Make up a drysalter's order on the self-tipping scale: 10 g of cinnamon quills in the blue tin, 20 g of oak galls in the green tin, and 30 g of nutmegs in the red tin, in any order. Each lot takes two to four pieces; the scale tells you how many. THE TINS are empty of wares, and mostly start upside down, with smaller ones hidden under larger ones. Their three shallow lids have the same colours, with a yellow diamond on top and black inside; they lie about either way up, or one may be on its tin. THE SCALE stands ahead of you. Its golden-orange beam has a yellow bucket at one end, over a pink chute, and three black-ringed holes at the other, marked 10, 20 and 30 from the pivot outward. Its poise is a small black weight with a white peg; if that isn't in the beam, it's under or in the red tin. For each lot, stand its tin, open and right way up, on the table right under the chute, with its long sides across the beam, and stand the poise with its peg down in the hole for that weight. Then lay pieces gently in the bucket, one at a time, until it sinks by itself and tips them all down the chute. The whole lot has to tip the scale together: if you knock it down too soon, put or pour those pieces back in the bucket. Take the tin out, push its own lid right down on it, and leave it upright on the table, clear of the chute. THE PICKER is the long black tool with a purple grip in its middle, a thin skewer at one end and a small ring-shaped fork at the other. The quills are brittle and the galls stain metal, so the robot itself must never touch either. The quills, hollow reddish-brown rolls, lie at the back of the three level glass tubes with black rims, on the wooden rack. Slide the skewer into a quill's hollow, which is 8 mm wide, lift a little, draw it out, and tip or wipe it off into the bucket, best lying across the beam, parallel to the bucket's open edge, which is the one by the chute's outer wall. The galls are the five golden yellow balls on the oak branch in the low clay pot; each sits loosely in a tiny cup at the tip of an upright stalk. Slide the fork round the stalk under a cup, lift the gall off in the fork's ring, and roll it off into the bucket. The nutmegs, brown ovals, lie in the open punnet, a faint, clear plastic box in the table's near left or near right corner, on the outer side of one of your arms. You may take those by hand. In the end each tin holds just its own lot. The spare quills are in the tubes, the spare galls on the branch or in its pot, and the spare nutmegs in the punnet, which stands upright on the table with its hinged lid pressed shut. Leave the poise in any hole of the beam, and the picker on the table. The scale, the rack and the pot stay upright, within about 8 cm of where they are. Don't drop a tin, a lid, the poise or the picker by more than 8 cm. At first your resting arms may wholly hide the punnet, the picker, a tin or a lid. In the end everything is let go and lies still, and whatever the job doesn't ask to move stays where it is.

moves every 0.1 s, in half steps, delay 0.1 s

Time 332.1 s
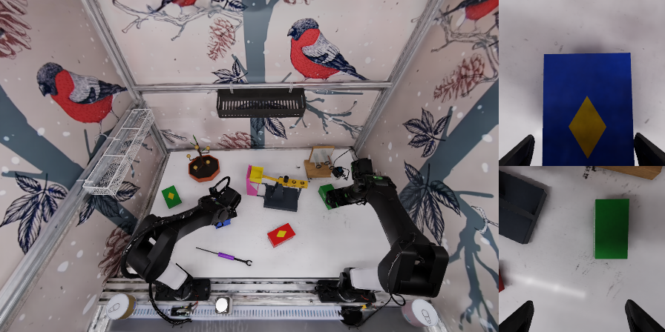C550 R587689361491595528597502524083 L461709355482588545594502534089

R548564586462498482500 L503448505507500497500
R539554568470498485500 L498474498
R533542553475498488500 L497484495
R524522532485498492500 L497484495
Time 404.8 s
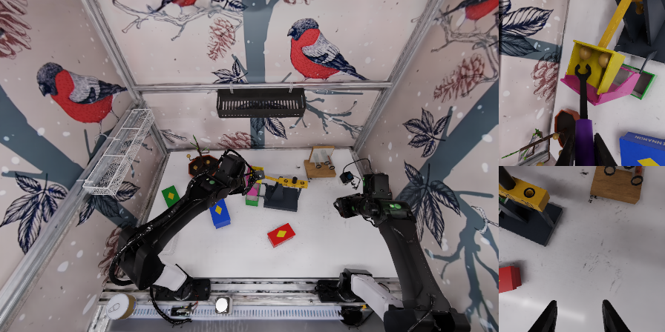C550 R582673346487582555597499524040 L487666373523569569518567428015

L500510500
L500502498
L500492498502500498490
L499478496505500495490
L499464496507500493490
L497458495509500491490
L497450495511500492490
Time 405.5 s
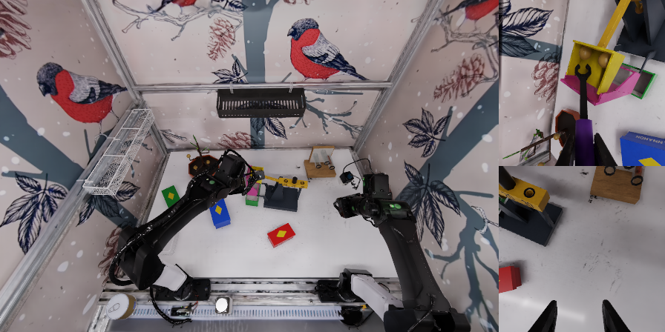C550 R582673346487582555597499524040 L487666373523568569518567428015

L497454495511500492490
L498462498509500493490
L500468498507500493490
L500470500507500495490
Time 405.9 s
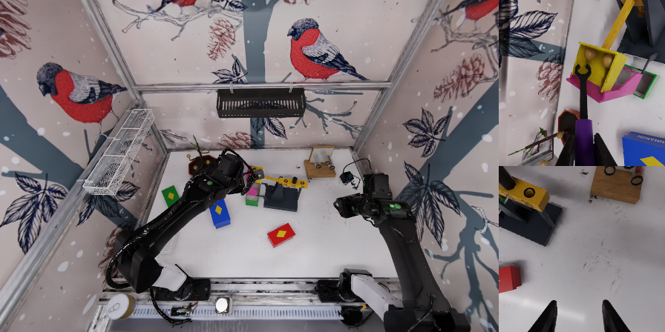C550 R582673346487582555597499524040 L486663372524567570519568429015

L500470500507500495490
L500472500507500495490
L500474500507500495490
L500480500505500495490
L502488500
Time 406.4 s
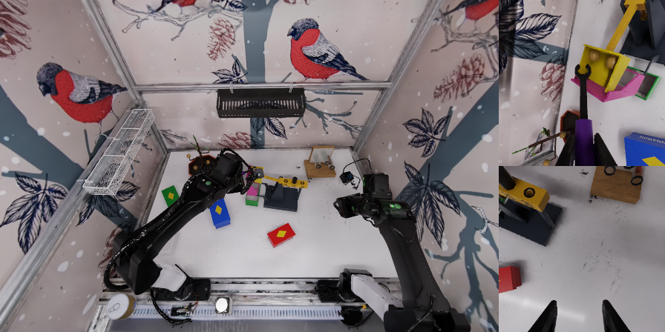C550 R582673346487582555597499524040 L486660372525564572520570431015

hold
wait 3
L500500502501498496490
L499496506501496492490
L490486511503488480490
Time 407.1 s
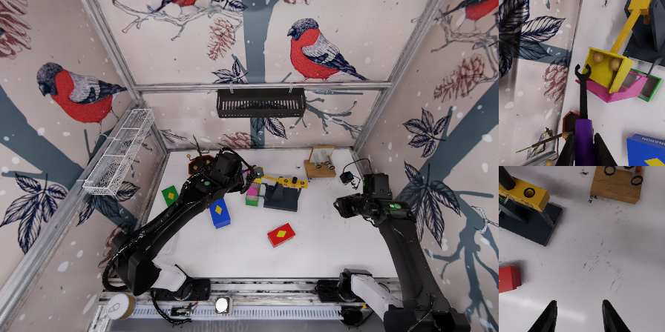C550 R582673346487582555597499524040 L487659373526563573521570432015

L480478513507482469490
L453482519507470451490
L428496524507460440490
L403530530502450434490
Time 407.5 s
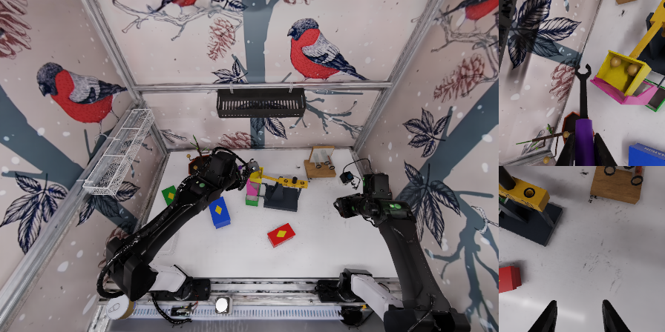C550 R582673346487582555597499524040 L480655375527554580543568440015

L392554537500446431490
L381574537496444431490
L377582537496444433490
L380576533498444431490
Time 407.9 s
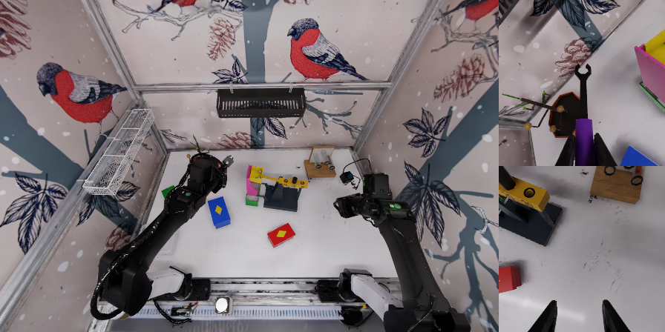C550 R582673346487582555597499524040 L459667380515550585577548458015

L382572531502444432490
L384566530504446434490
L386570530503448436490
L400576524500454445490
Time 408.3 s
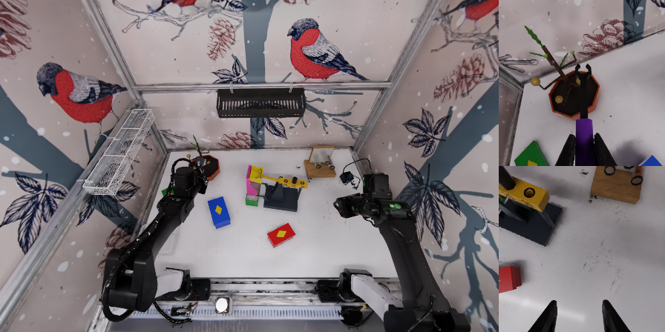C550 R582673346487582555597499524040 L438677385501547589597521487015

L411578517497460453490
L435570517493472467490
L448564521491480476490
L470550526492490487490
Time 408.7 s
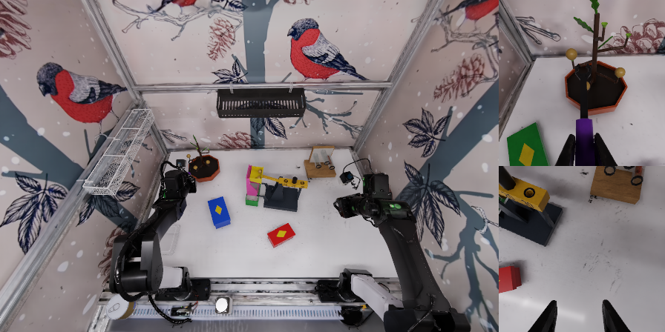C550 R582673346487582555597499524040 L424686388493549587600503507015

L485532532493496493490
L494512527
L497504520
L497512506
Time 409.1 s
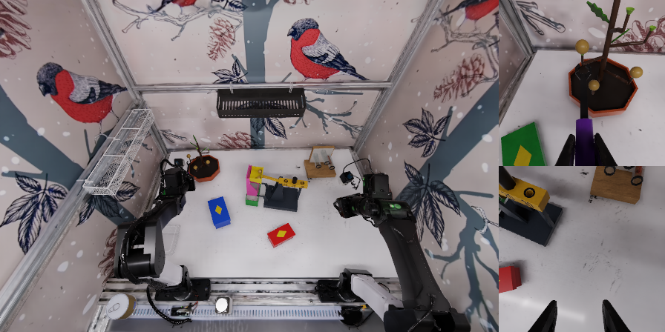C550 R582673346487582555597499524040 L422688392492550586600501509015

L498518502
L498518502
L498518502
L498514502
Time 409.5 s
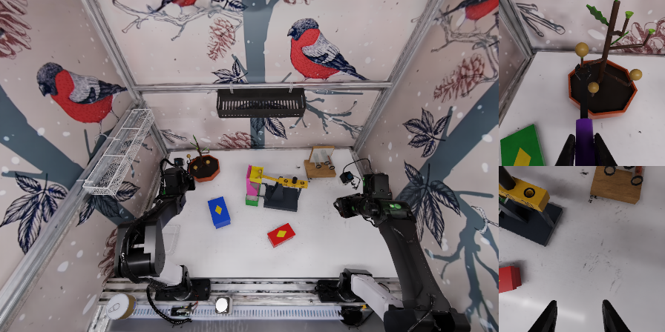C550 R582673346487582555597499524040 L422690392492551585600501508015

L498508500
hold
hold
hold
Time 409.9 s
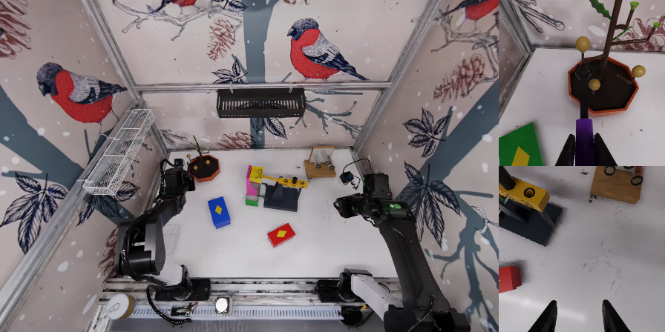C550 R582673346487582555597499524040 L422691392493552585600500508015

hold
L500500502
L501500504
L500500512
L501498518
L501498522
L501498522
L501498520
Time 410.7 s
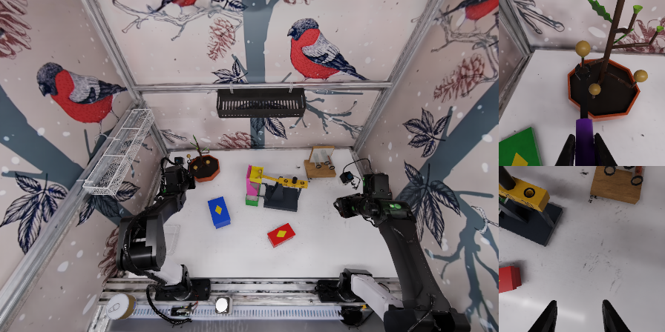C550 R582673346487582555597499524040 L422691395493552585600500509015

L501498520
L501500518
L502500514
L503502508
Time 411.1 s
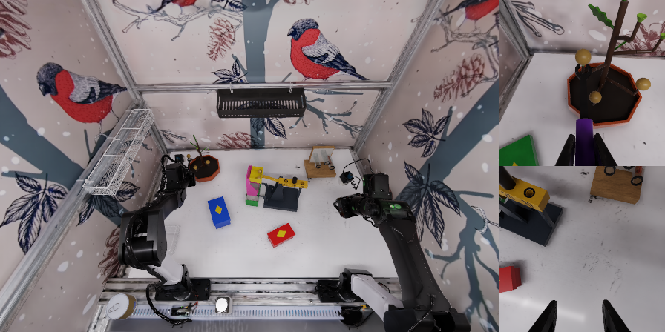C550 R582673346487582555597499524040 L422691399493552585600500509015

L503500505
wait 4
L502500500
L500498500
L498494498502500500490
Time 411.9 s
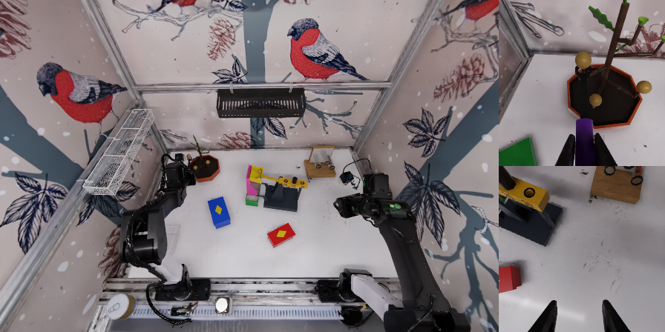C550 R582673346487582555597499524040 L422690399493552585600500509015

L498492498
L501488496504500501490
L503484496
L501480496
L501474496506500501490
L499466496508500501490
L501460496510500501490
L501456496512500502490
L500458498510500501490
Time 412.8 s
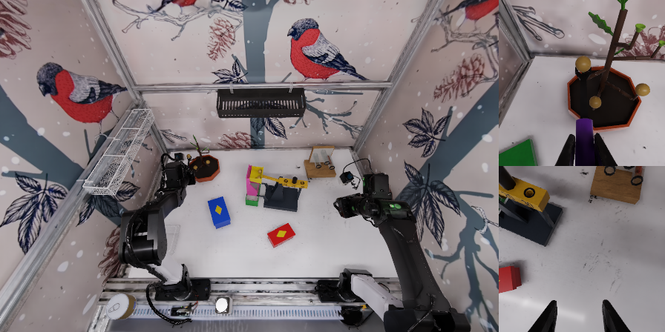C550 R582673346487582555597499524040 L422688399493550586600500509015

L501464496510500501490
L501470496508500501490
L502472484508500501490
L502474472508500501490
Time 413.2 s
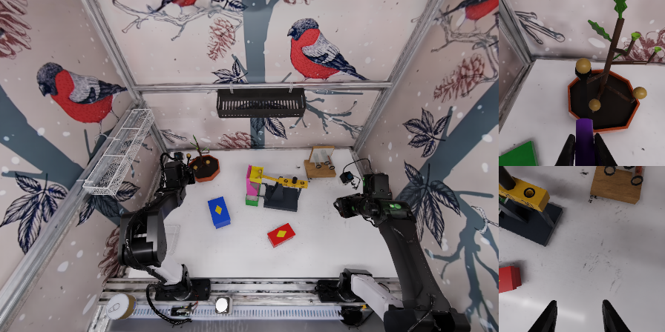C550 R582673346487582555597499524040 L422687399492549587600500509015

L504478462506500501490
L504488456
L503496466
L502500476
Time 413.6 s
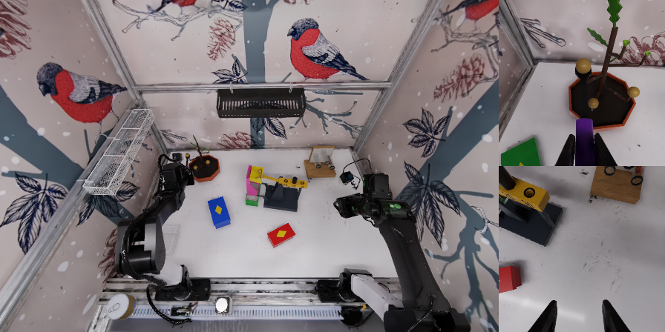C550 R582673346487582555597499524040 L422684395492546588600500509015

L500502484
L502502484
L502502484
L502502484
